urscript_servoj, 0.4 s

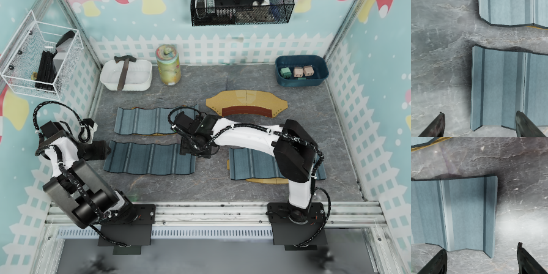R joints 62 109 84 -47 4 64, 214 65 92, 20 23 -95, -4 -97 -24, 66. L joints 41 72 45 -48 21 40, 219 422 90, 41 -11 -91, -2 -99 11, 66. Camera -169 4 902, 48 1 -88, -1 -100 -2
servoj([1.0796, 1.9004, 1.4611, -0.8216, 0.0614, 1.1203]) # right
rq_move(81) # right
servoj([0.7242, 1.2574, 0.7779, -0.8436, 0.3579, 0.6985]) # left
rq_move(81) # left

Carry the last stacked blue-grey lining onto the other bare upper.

servoj([1.0796, 1.9003, 1.4610, -0.8196, 0.0624, 1.1206]) # right
rq_move(79) # right
servoj([0.7381, 1.2472, 0.7549, -0.8577, 0.3974, 0.7436]) # left
rq_move(79) # left
